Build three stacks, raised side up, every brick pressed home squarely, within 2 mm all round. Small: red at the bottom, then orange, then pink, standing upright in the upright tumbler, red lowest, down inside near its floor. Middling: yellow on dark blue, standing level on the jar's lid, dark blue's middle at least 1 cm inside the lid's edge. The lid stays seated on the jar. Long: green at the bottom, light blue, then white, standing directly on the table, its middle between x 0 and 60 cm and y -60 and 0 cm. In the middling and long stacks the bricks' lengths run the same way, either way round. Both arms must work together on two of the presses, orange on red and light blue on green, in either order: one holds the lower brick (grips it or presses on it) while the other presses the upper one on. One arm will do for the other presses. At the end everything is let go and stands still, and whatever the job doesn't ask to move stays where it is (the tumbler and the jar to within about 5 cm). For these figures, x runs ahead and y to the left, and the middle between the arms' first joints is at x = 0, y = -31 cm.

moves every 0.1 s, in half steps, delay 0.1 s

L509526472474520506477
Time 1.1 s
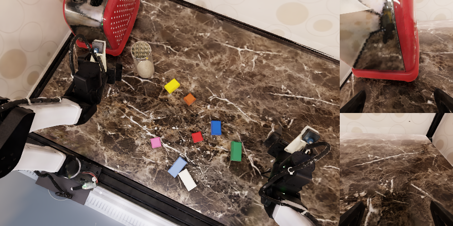C575 R602677276555541572582490443095 L444674346501541591597521489095

L518554443446542512477
L528480452458564504488
L534400473478574490500
L541334488501580478500
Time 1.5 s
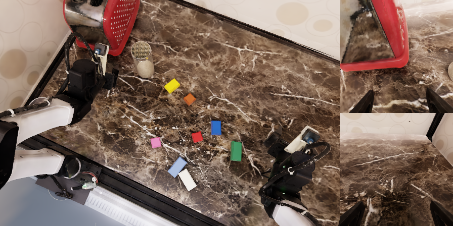C575 R602677276555541572582490443095 L445675341515555582593519470072

L551316485510588473500
L559336470506590475500
L563352460504590476500
L585366450503588479500
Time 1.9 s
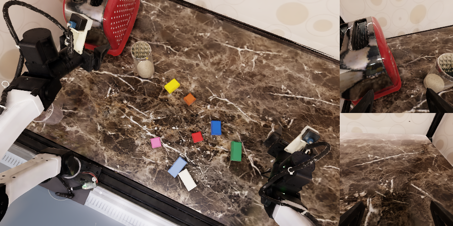C575 R602677276555541572582490443095 L449640344553543573577511437072

L596374446502586481500
L620428431489588492500
L635474415480588500500
L641524401473590517500
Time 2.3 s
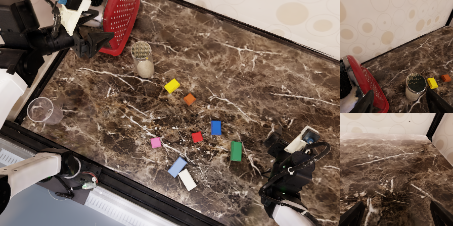C575 R602677276555541572582490443095 L464624339580539546547509412072

L632548399470586530500
L609560416477580541500
L593566424483576550500
L571578438493572556500
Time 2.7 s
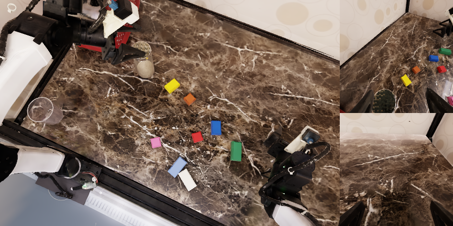C575 R602677276555541572582490443095 L484630329584554510510502401072

L555586448500568562500
L538598463509566566500
L527606472515564566500
L519614484523564564500
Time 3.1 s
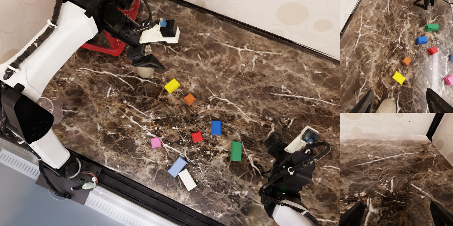C575 R602677276555541572582490443095 L500644325561577484470503405072

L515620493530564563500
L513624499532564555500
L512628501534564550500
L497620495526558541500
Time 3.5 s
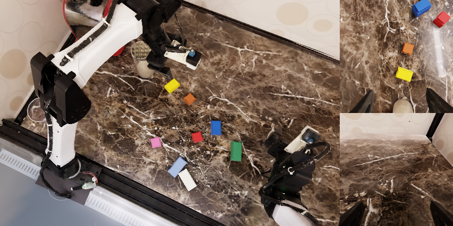C575 R602677276555541572582490443095 L506663324533593483441506420072

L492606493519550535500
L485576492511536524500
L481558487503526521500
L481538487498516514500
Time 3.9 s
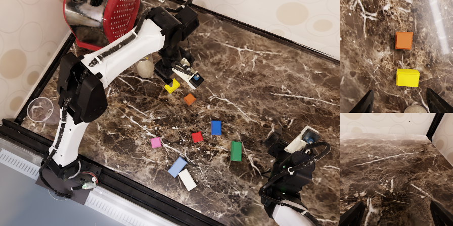C575 R602677276555541572582490443095 L506676324517597486425504434072

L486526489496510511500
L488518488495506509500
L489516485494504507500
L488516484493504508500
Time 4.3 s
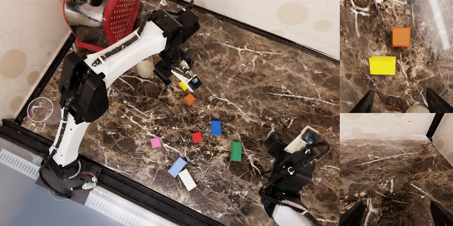C575 R602677276555541572582490443095 L505677324516598487423504436072

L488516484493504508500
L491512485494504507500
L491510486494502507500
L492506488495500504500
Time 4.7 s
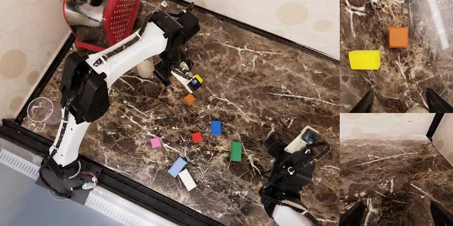C575 R602677276555541572582490443095 L505679323514598486422502437072

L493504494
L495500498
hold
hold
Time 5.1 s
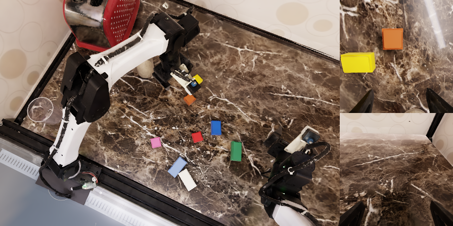C575 R602677276555541572582490443095 L504680322512598484422499437072

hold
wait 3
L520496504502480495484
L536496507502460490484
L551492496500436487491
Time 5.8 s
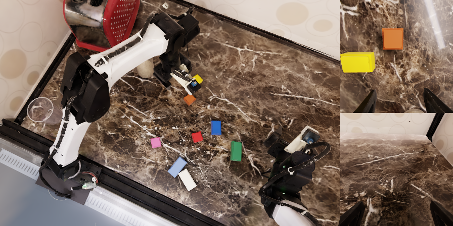C575 R602677276555541572582490443095 L504680322513598485426499433057

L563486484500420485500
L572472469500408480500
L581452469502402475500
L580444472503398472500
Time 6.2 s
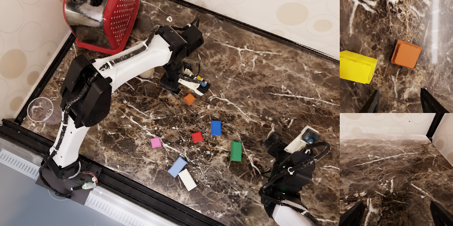C575 R602677276555541572582490443095 L510685316516598488457496410057

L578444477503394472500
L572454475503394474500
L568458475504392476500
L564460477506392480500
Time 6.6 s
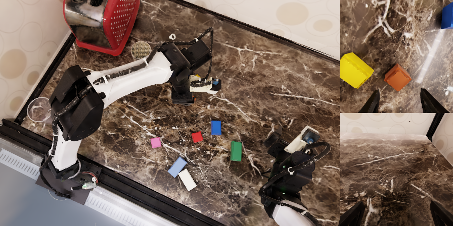C575 R602677276555541572582490443095 L517683308523597495496496400057

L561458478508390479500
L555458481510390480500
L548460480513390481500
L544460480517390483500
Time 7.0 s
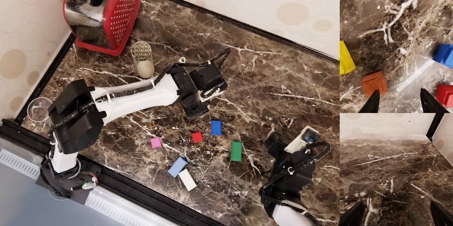C575 R602677276555541572582490443095 L523683300523597507542496409057

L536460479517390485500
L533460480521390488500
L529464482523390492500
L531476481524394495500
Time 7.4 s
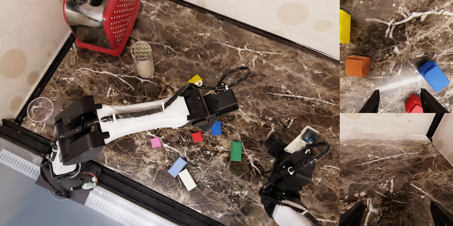C575 R602677276555541572582490443095 L530679292517595524582500443057

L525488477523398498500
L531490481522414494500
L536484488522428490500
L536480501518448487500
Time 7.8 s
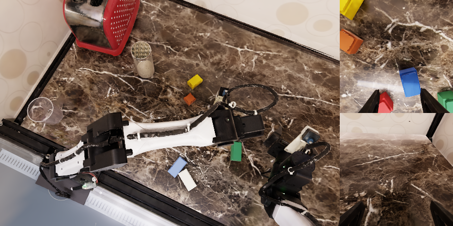C575 R602677276555541572582490443095 L538679285506593535598501480057

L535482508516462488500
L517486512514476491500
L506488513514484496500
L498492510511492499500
